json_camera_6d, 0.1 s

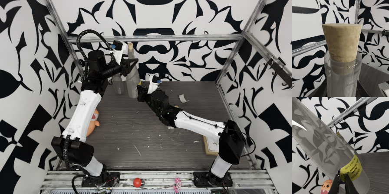R -34 -55 751, -53 -63 56, 72 1 69, 7. L -60 -183 670, 76 -49 42, 65 59 -48, 32. Camera 887, -1 -63 -78
{"right": {"position": [-0.034, -0.055, 0.751], "rotation": [0.447, -0.774, -0.449, 0.719, 0.012, 0.695], "gripper": 0.007}, "left": {"position": [-0.060, -0.183, 0.670], "rotation": [0.013, -0.641, -0.767, 0.649, 0.589, -0.482], "gripper": 0.032}}

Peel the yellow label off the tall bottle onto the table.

{"right": {"position": [-0.029, -0.045, 0.744], "rotation": [0.352, -0.854, -0.383, 0.576, -0.125, 0.808], "gripper": 0.000}, "left": {"position": [-0.054, -0.179, 0.667], "rotation": [0.004, -0.647, -0.762, 0.624, 0.597, -0.504], "gripper": 0.000}}
